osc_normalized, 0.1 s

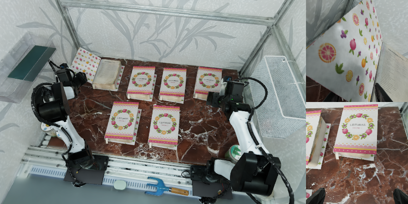R 341 -321 188, 70 -3 -72, -5 -100 0, 93. L 467 461 106, 87 10 -48, 34 -82 46, 45. Camera -183 -19 918, 54 3 -84, 9 -100 2

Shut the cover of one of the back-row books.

[0.000, 0.000, 0.000, 0.000, 0.000, 0.000, -1.00, -0.003, -0.049, 0.045, 0.097, 0.048, -0.034, 0.05]
